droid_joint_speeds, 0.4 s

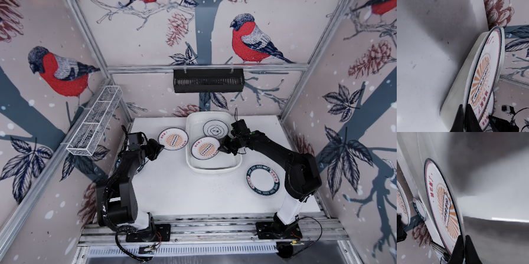R joints 24 103 79 -34 -25 55, 376 -55 136, 24 60 -76, -32 -70 -64, 5. L joints 10 85 54 -16 38 -55, 390 265 146, 62 -49 -61, 45 -40 79, 4. Camera -128 69 889, 64 -1 -77, -2 -100 -1

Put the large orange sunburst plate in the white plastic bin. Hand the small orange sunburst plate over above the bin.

[0.00, 0.22, 0.00, 0.22, 0.03, 0.00, 1.00, 0.03, 0.00, 0.04, -0.06, 0.06, 0.06, 1.00]
